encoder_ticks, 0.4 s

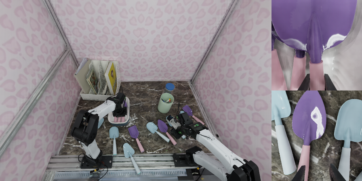R joints 19 52 31 -49 -5 -14, 175 -229 66, 28 19 -94, 57 -82 0, 35. L joints -24 99 66 -45 6 -26, 315 149 56, 13 -19 -97, 3 -98 20, 22. Camera -119 60 894, 64 -2 -77, -2 -100 1
2262,2640,2396,1493,1989,1887,35,1778,3174,2796,1541,2121,1753,22

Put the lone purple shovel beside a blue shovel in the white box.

2329,2658,2393,1517,2025,1994,35,1778,3174,2796,1542,2123,1754,35
